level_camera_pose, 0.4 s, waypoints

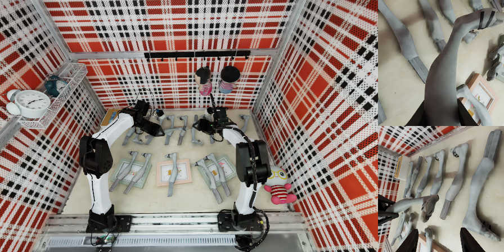R 39 722 590, -69 56 45, 69 70 19, 54. L -175 741 560, 54 83 13, 71 -37 -60, 30. Camera 876, -1 77 64, 100 2 0
R510680398431556545569570519054 L456685390554583513571463440030

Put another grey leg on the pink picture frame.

R538687414464567565593526526054 L456678370514598516599488489019
